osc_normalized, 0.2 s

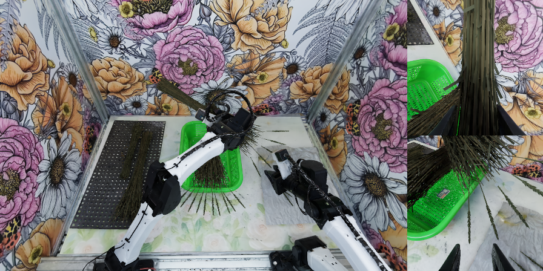R 268 -228 189, 80 33 -51, 42 -91 7, 37. L 482 -27 265, 90 32 -31, 43 -51 74, 46. Camera -134 60 865, 65 -5 -76, -6 -100 2

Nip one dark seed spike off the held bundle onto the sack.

[-0.001, 0.048, -0.005, -0.006, 0.004, 0.039, 0.20, 0.000, 0.000, 0.000, 0.000, 0.000, 0.000, 0.94]
